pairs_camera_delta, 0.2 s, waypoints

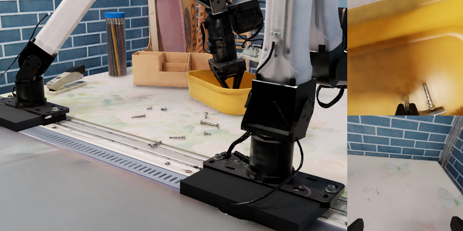R 393 -87 862, 70 -3 71, 71 6 -70, 94. L 147 -56 1073, 23 91 34, 19 30 -93, 3. Camera 296, 0 -96 -30

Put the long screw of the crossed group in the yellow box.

R: position x=+0 y=+0 z=+0 | L: position x=+1 y=+3 z=+1 rotation rx=-0.5 ry=-0.4 rz=-0.2 grip=-3
